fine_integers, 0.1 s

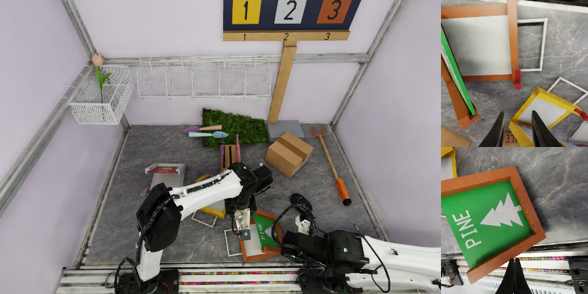R 85 -151 103, 35 28 -89, -30 -87 -40, 0. L 199 -4 115, 1 -1 -100, -8 100 -1, 31. Camera -117 64 877, 63 -1 -77, -1 -100 0
8486,-15086,10257,-27002,5300,-4198,0,19852,-427,11495,-1223,31341,-96,3102

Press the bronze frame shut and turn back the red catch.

8440,-14888,10165,-26988,5333,-4204,0,19860,-396,11495,-1219,31345,-83,3236
